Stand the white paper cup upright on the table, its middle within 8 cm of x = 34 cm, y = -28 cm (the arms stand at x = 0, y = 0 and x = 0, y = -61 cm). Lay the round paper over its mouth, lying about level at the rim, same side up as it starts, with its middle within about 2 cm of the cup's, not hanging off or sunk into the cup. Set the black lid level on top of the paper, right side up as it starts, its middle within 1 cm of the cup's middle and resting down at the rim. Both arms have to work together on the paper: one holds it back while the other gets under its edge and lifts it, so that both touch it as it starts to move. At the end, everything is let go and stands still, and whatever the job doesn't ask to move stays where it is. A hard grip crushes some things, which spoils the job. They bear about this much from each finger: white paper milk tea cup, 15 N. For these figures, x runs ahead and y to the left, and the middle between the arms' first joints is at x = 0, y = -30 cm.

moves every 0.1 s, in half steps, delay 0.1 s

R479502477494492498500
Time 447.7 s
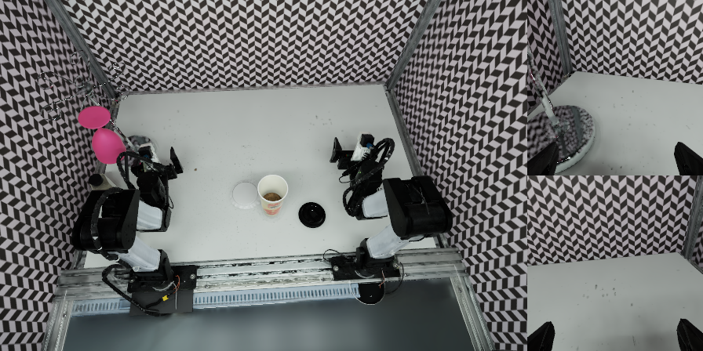C563 R571698386498508600600506502094 L414700376478511597597497523095

R458506456488484497500
R441508437482478495500
R438514428478474493500
R442530425470474490500
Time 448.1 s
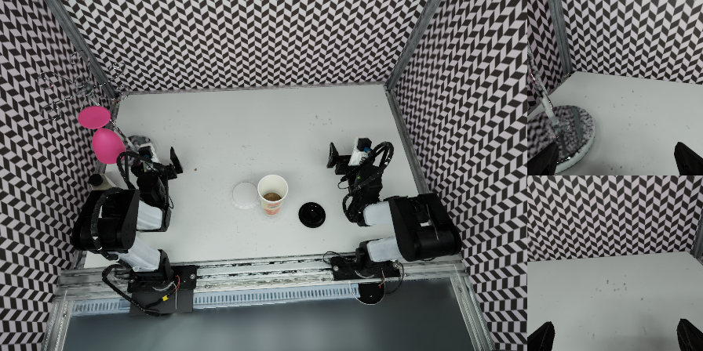C563 R564694378488509599599506511094 L414700376478511597597497523095

R448546425465474488500
R448556421461472486500
R451566417457472484500
R456570421457474484500
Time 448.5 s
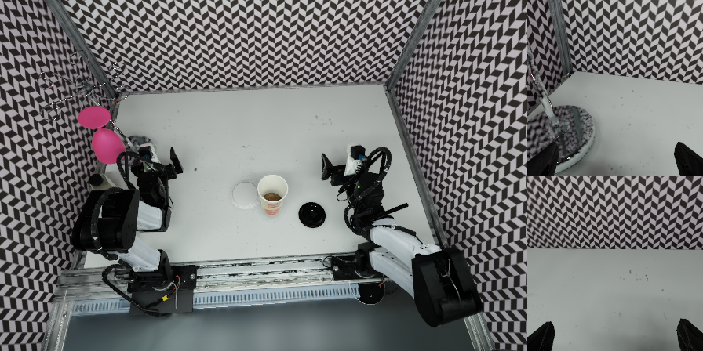C563 R556693367475516596597504524094 L414700376478511597597497523095

R456570419457472482500
R456566419459470480500
R462550430467472482500
R456536433473468482500
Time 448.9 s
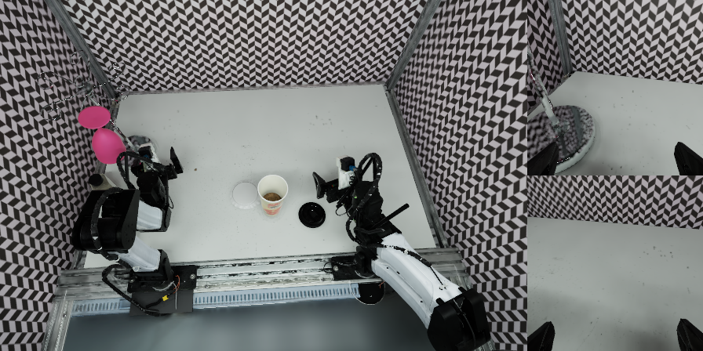C563 R548700355463531587592503539094 L414700376478511597597497523095

R450522433477466483500
R455512443483470487500
R453504443487468487500
R451502443489466489500
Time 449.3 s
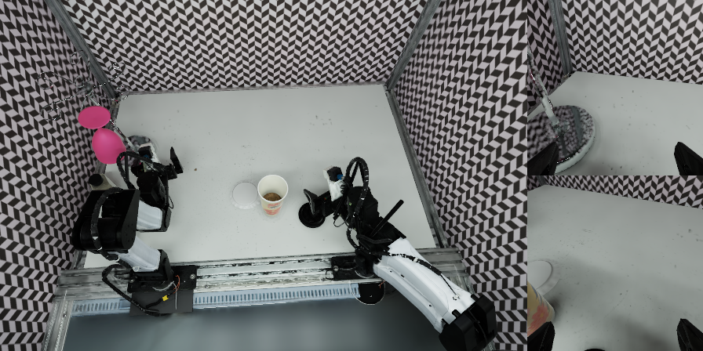C563 R541703346451542577585501553094 L414700376478511597597497523095

R455496453492470492500
R453492453496470494500
R454490457498472494500
R450486457498470496500
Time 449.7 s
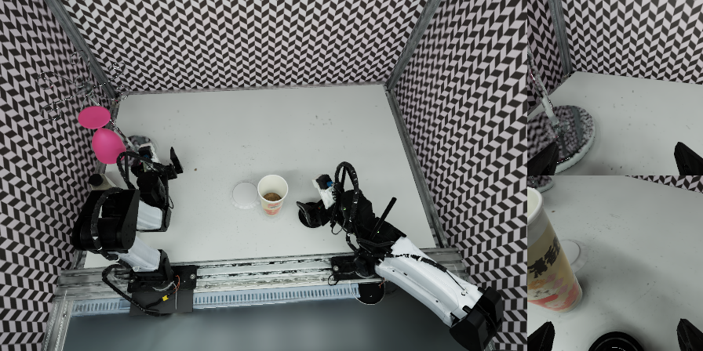C563 R533705338440547564574501568094 L414700376478511597597497523095

R469484474500482496500
R475482481500486498500
R475482481502486498500
R473482480502484500500
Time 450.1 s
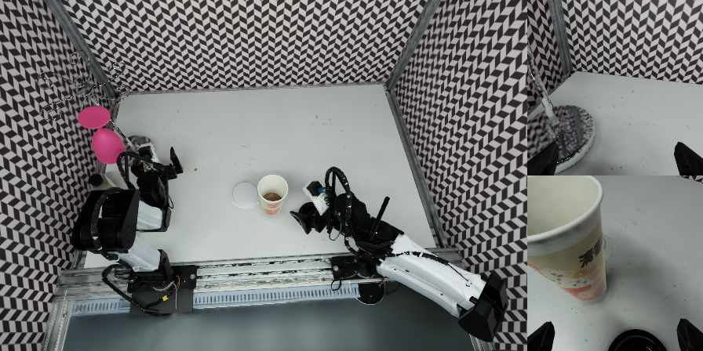C563 R528705333435550557566501575094 L414700376478511597597497523095

R477482485502486500500
R479480489504490500500
R479476489504490502500
R477474489504490502500
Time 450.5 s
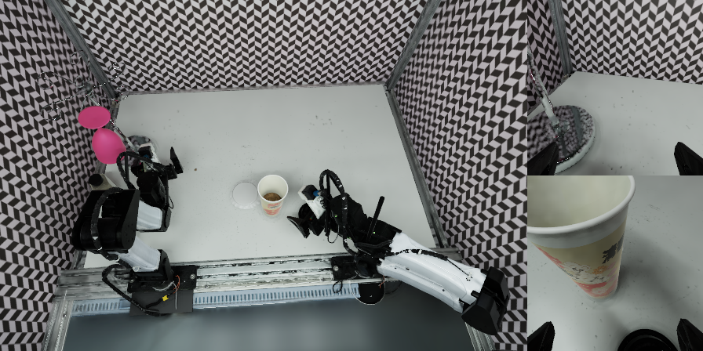C563 R525707330432552552561501579094 L414700376478511597597497523095

R478472493506490504500
R478472493506492504500
R484472497506494504500
R486470501506496506500
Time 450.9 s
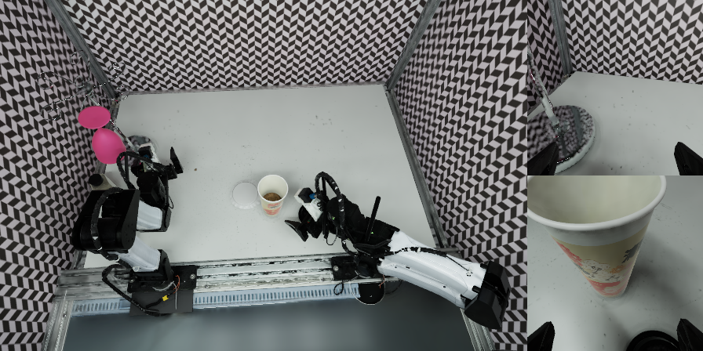C563 R523707328431553549558501582094 L414700376478511597597497523095

R490470505506498506500
R490470505506498506500
R492470506506498506500
R492470506506500506500
R492474506506500506500
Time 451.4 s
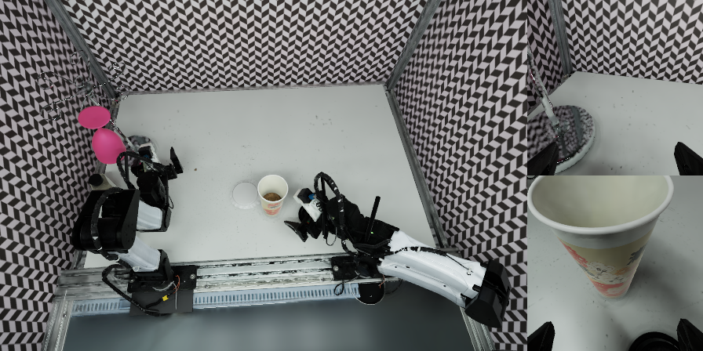C563 R523705328430552549558500582094 L414700376478511597597497523095

R496484504
R498494502
hold
hold
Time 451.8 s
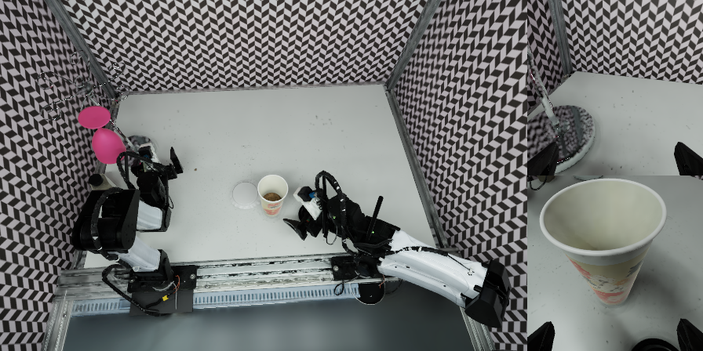C563 R522703329429550550558500582094 L414700376478511597597497523095

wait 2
R475498511500498500500
R451498521500496500500
R453498519
R451492523
R455484524506498508500
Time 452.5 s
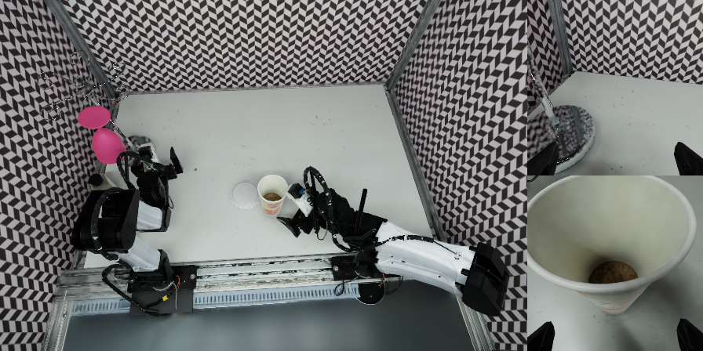C563 R517706331431555547557500582094 L414700376478511597597497523095

R452480527506498508500
R461486522504498506500
R471492516
R475488515
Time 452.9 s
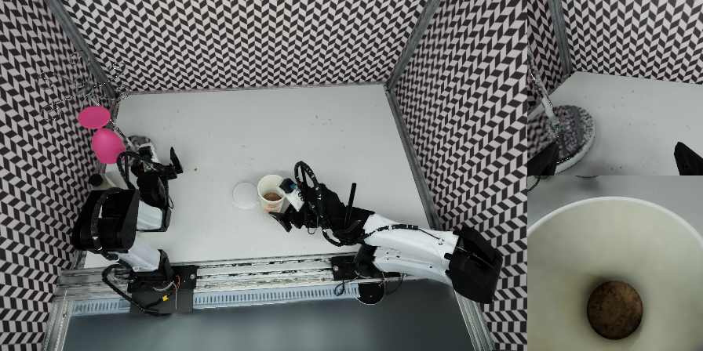C563 R511705335430553548556500583094 L414700376478511597597497523095

R477492513
R479498511
R486500507
R486500507500498500495
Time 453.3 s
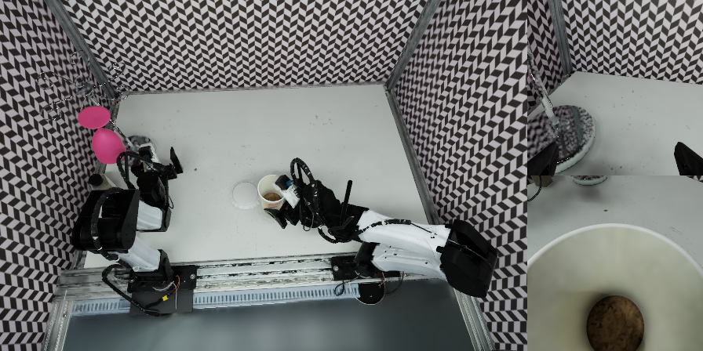C563 R508704337429551549556500583094 L414700376478511597597497523095

R486500507500498500495
R488502507500500500495
R492504504498500500495
R496504502498500500495
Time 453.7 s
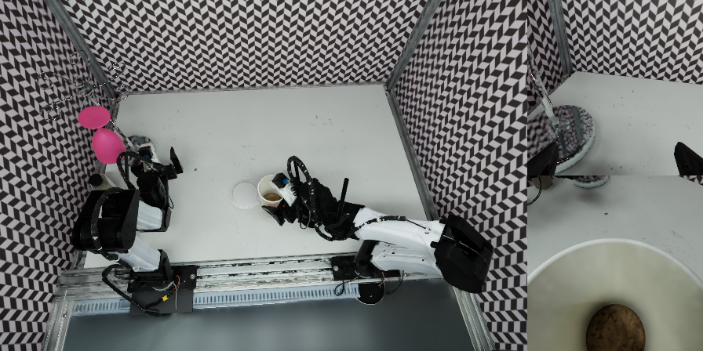C563 R506703338429551549556499583087 L414700376478511597597497523095

R498504500498500500495
R498506500498500500495
R500506500498500498495
R500506498
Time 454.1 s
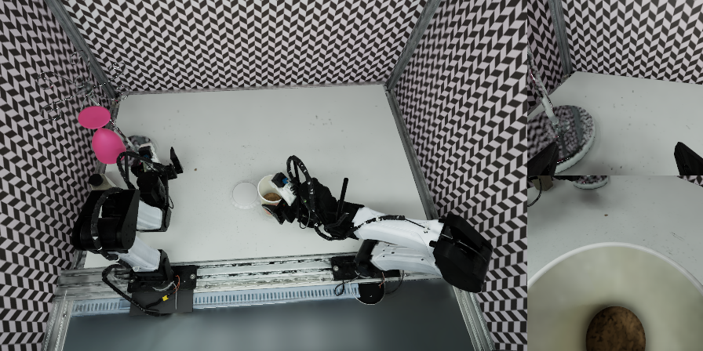C563 R506703339429551549556499583080 L414700376478511597597497523095

R500504498
hold
R500504498
hold
R502502498498500500495
R502504498498500500495
R502504498
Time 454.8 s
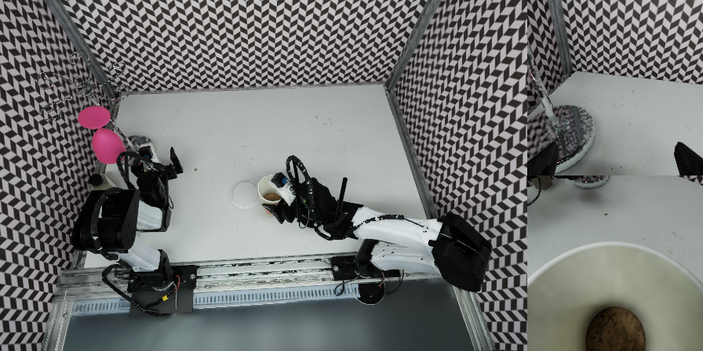C563 R505703339429551549556499583077 L414700376478511597597497523095

R502504498
hold
R502504498498500500495
R502502498498500500508
R502504498
hold
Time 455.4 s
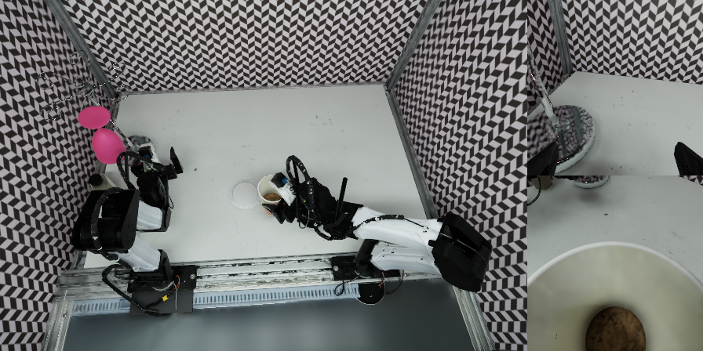C563 R505703339429551549556499583077 L414700376478511597597497523095

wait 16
R497480516
R492458532500502498500
R485454557500506498500
R477450585506512500500
R473452589510514505500
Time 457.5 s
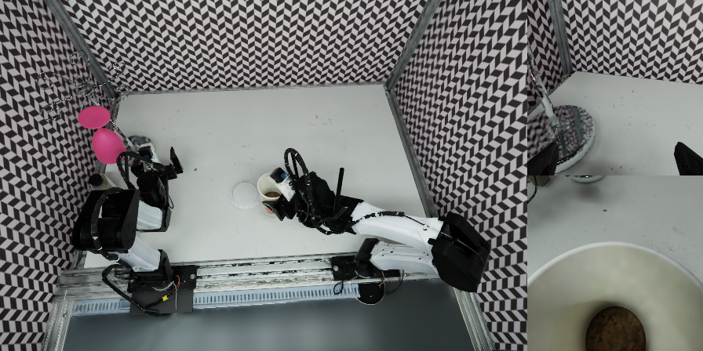C563 R505703343432557546558503581077 L414700376478511597597497523095

R471452595514514507500
R468450600518516509500
R468450608520518509500
R467450616520520509500
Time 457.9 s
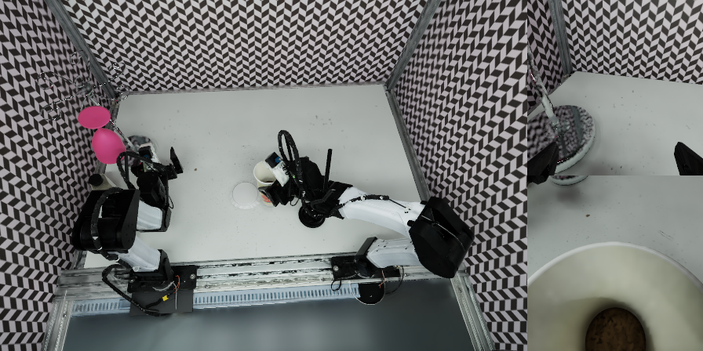C563 R502703354435558549563504578077 L414700376478511597597497523095

R471450621520522507500
R473450621520522507500
R476456615522522507500
R478460603522520507500
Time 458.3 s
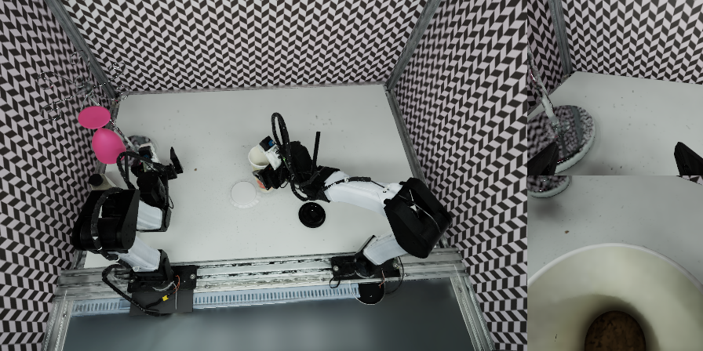C563 R498703367439559554568504573077 L414700376478511597597497523095

R481464593522518507500
R487466583520516505500
R492474572518514503500
R495480562518514503500
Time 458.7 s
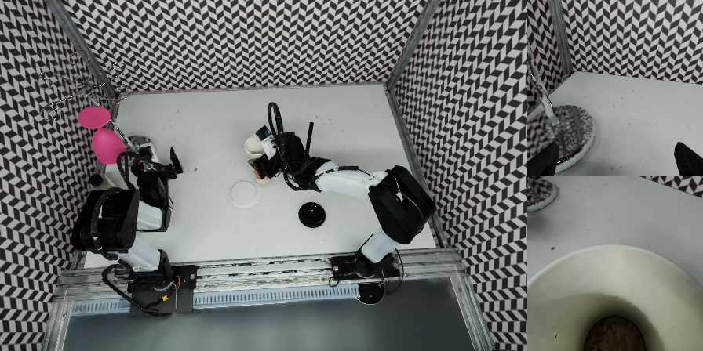C563 R496703375440557557571505570077 L414700376478511597597497523095

R497486554518512501500
R499490550516512501500
R501492550516512499500
R505500546514512497500
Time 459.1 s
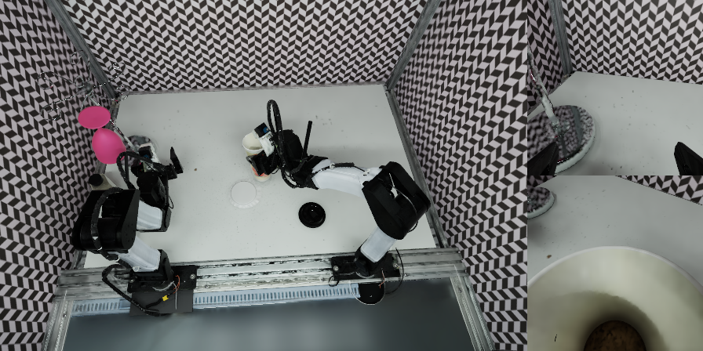C563 R494703378439554558571505570077 L414700376478511597597497523095

R508506542512510497500
R510508539512510495500
R512506535510510495500
R514506533510510493500
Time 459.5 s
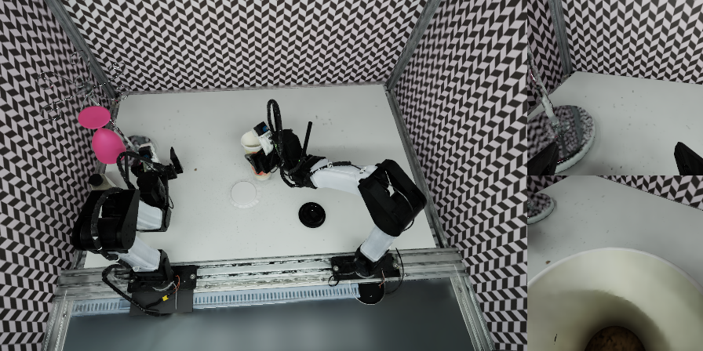C563 R493703379438552559572505570077 L414700376478511597597497523095

R514506531508510492500
R514506531508510492500
R514506529508510492500
R515506527508510492500
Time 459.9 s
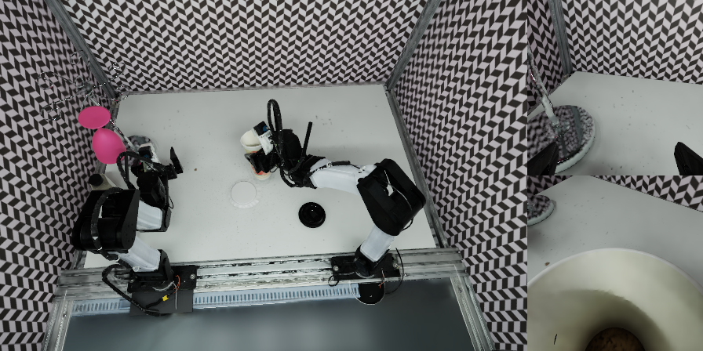C563 R493703381438551560572505569077 L414700376478511597597497523095

R515506521507508490500
R515506517505508490500
R513506513504506492500
R510506507502504494500
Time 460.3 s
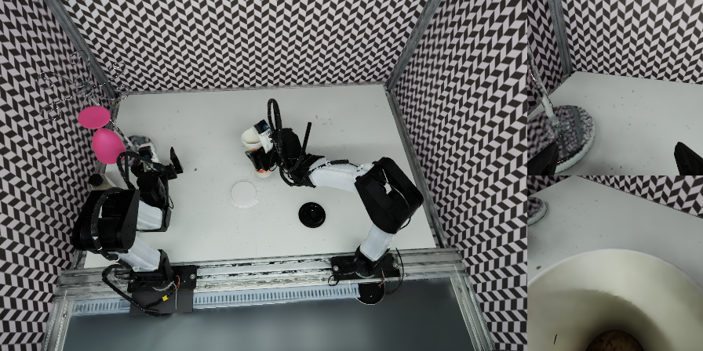C563 R494703383441550564574502567077 L414700376478511597597497523095

R504506500
R502506498
R500504496
R500504496
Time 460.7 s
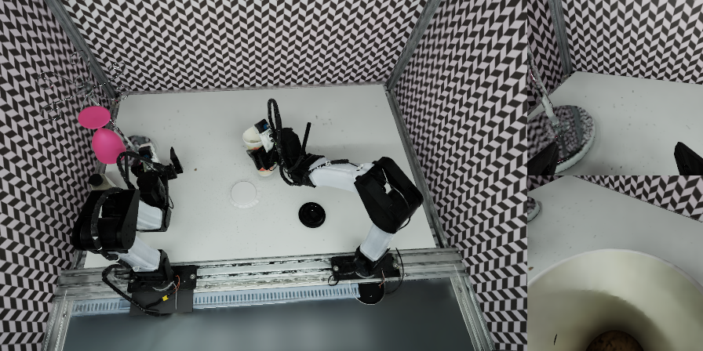C563 R495703384443550565575500566077 L414700376478511597597497523095

R500506496
R500504498
R500504498
R500504498
R500504498
R500504498
R500504498
R500504498
R500504498
R500504498
R500504498
R500504496498500500514
R500504496498500500506
R505494488500500502512
R505474480506498508507
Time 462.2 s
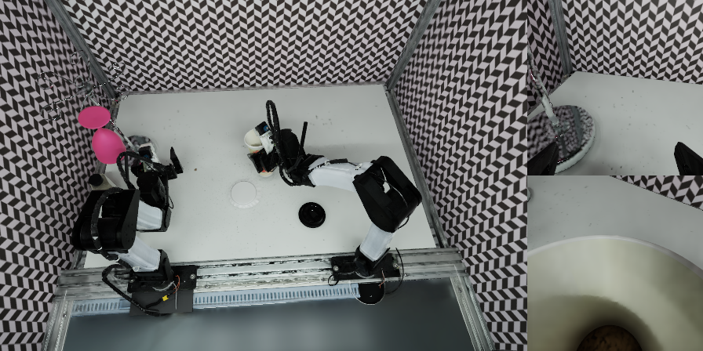C563 R497708383446556563576499565088 L414700376478511597597497523095

R522464461507496510506
R535448444509496513500
R527434453513496515500
R520432457519490513500
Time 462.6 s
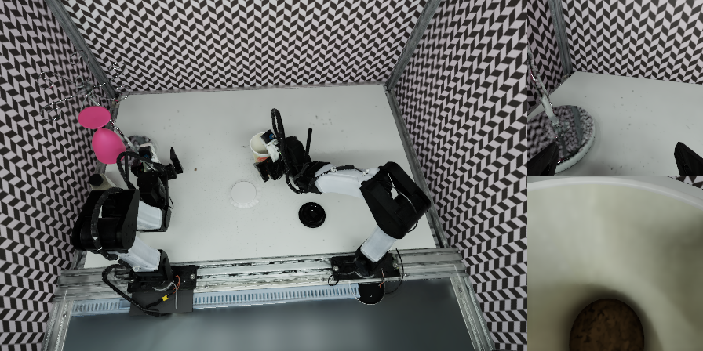C563 R504709375448559562576498566093 L414700376478511597597497523095

R518442457520484509500
R512458457524474501500
R500456464530466498500
R486460471535458492495
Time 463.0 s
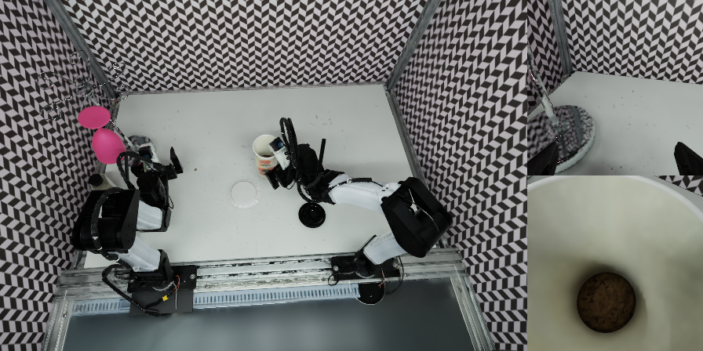C563 R509708369447558562571490570093 L414700376478511597597497523095

R481462473537452490495
R477458477538450492495 L520506497486502491500
R477456477540448492495 L538512494473504480500
R475456477540448492495 L554512493463504474495
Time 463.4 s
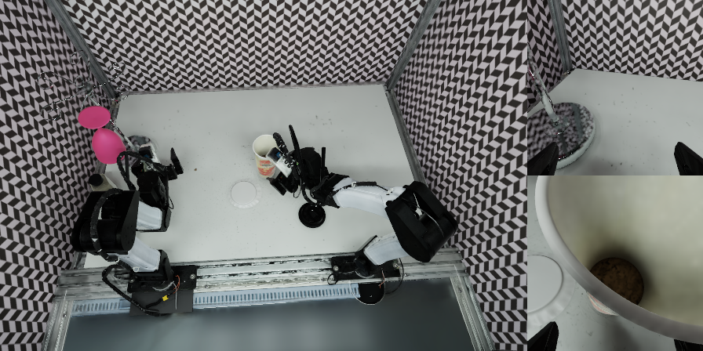C563 R510710365442559556553475581086 L416701375480516597598496521095

R473456476542446492495 L558518493456502469495
R473460476542446492495 L555546487444500471491
R473464476542446492495 L549564477436500470494
R471466478542446492495 L548564469433500472491
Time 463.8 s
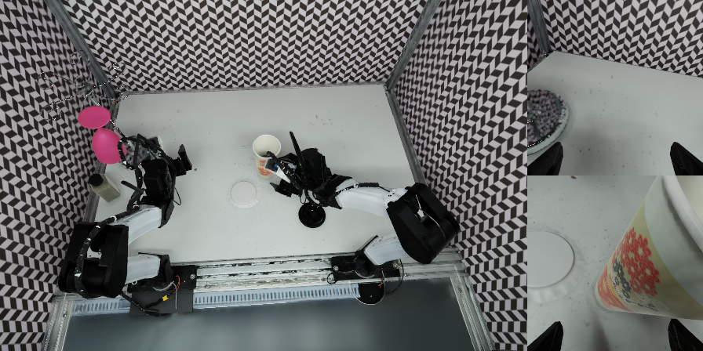C563 R510711362437560550530459586079 L427700376488535593597485518085

R471466480540446492495 L550554465435500474494
R469470480540446492495 L556544463437500474492
R469476480539446490495 L558540461439502475494
R467484480539446490495 L558540457439502477491
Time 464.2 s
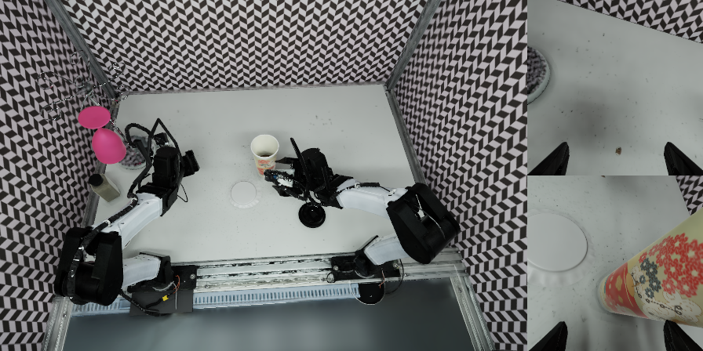C563 R509711360433559545505444583072 L435704373495560580595479522075

R467488482537446488495 L559544453437504478494
R465488486537446488495 L563544449437506480492
R463484490537448490495 L563540447437506480494
R460482494539448490495 L565538446437508482493
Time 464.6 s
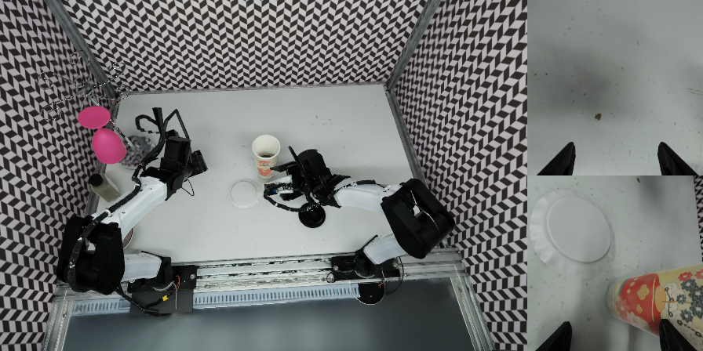C563 R508716358432563537479435573065 L444708369504579561594476525065

R458482496538448492495 L567536442437508484500
R456486494539446490495 L570536436439510487500
R456488494537446490495 L572534432439512489500
R456488494536448492495 L572534426440514493500
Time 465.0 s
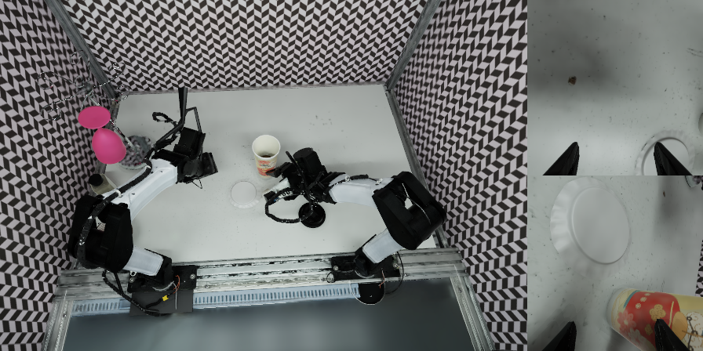C563 R506720358432566531457429556058 L455713363513592537594476526061

R456486494532452494495 L568532428446514495500
R458484492528458498495 L556526435456512498500
R458480492524464501495 L543520442464510498500
R462476492520470505495 L533514452470508500500
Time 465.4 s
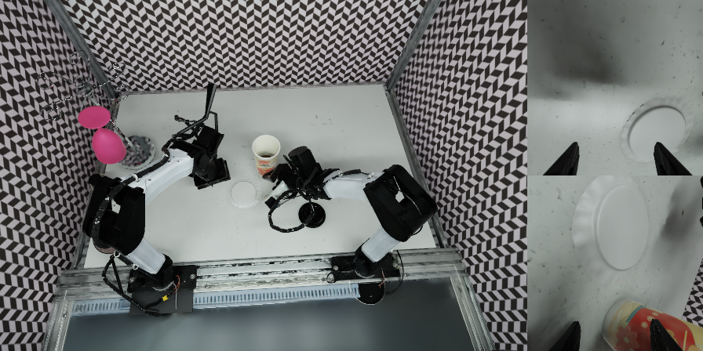C563 R504723358433569528442428539050 L465718356517597515595480523061

R462476492516474507495 L530510460476508501500
R464474494514476507495 L526508465480506501500
R464472494512478509495 L522506469482506501500
R464472494509482511495 L518506473484504501500
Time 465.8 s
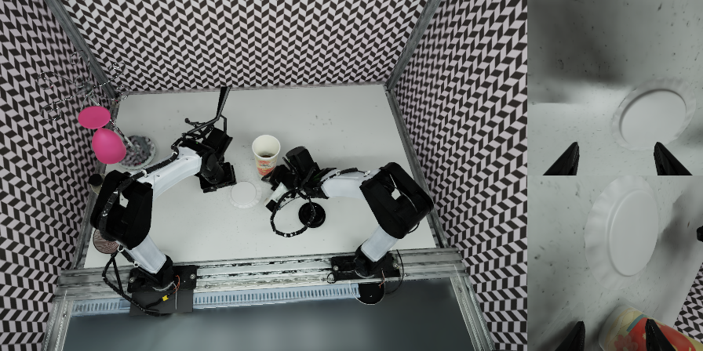C563 R503724358434570526437429530043 L469720352518598507596481520061

R464472492507482510495 L517506475484504501500
R464472492507484510495 L517504475486504501500
R464472492507484510495 L515504475486504501500
R466470492507486512495 L513502477488502501500
